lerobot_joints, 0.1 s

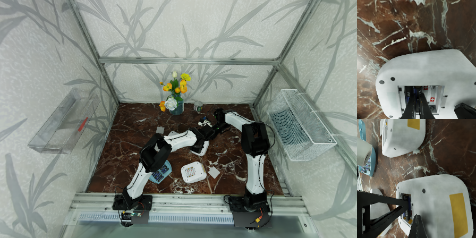R joints 13 128 96 -63 -45 -38, 365 -96 63, -22 67 -71, 67 -42 -61, 0. L joints -51 125 95 -42 -10 -115, 322 -59 42, 30 -14 -94, 85 -41 33, 6. Camera -131 60 892, 62 1 -78, 1 -100 0
{"right_j1.pos": 13.2, "right_j2.pos": 127.6, "right_j3.pos": 95.8, "right_j4.pos": -63.1, "right_j5.pos": -44.6, "right_j6.pos": -37.5, "right_grip.pos": 0, "left_j1.pos": -50.7, "left_j2.pos": 124.9, "left_j3.pos": 95.1, "left_j4.pos": -41.9, "left_j5.pos": -10.0, "left_j6.pos": -114.7, "left_grip.pos": 6}

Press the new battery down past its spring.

{"right_j1.pos": 13.3, "right_j2.pos": 128.7, "right_j3.pos": 95.9, "right_j4.pos": -62.4, "right_j5.pos": -41.7, "right_j6.pos": -37.8, "right_grip.pos": 0, "left_j1.pos": -51.4, "left_j2.pos": 117.5, "left_j3.pos": 93.6, "left_j4.pos": -49.6, "left_j5.pos": -9.5, "left_j6.pos": -109.1, "left_grip.pos": 15}
